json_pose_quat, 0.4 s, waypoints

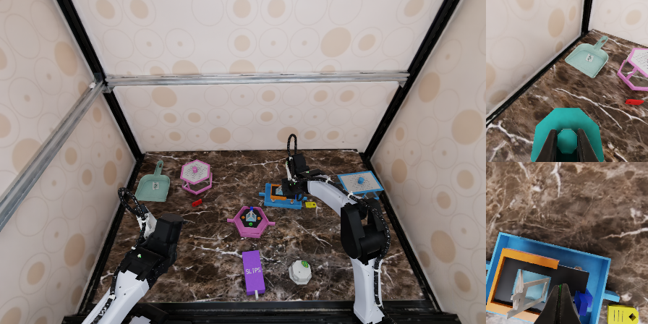R 509 -140 67, 50 8 -86, 14 -99 -1, 2. L 256 342 192, 68 53 -50, 61 -80 -1, 18. Camera -109 38 907, 67 2 -74, 2 -100 -1
{"right": {"position": [0.509, -0.140, 0.067], "rotation": [0.025, -0.963, -0.066, -0.259], "gripper": 0.002}, "left": {"position": [0.256, 0.342, 0.192], "rotation": [0.163, -0.822, -0.275, -0.471], "gripper": 0.018}}

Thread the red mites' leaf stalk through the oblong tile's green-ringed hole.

{"right": {"position": [0.509, -0.140, 0.065], "rotation": [0.025, -0.963, -0.064, -0.259], "gripper": 0.016}, "left": {"gripper": 0.000}}
